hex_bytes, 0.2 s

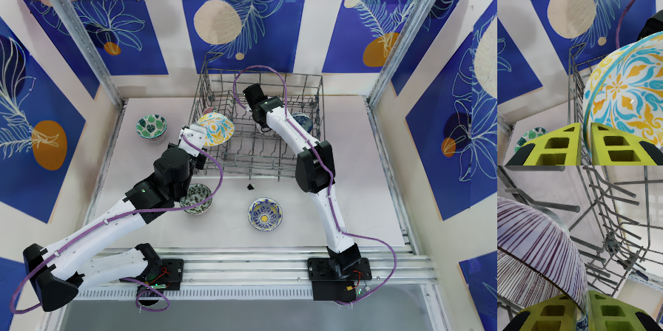R 102 822 717, 37 69 62, 42 -72 55, 6. L -160 612 463, 10 15 98, 93 33 -14, 4. Camera 960, -1 86 51, 100 1 0

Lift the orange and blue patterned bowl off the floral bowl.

8138257EC78E83482FFFF800800800800800800FF7
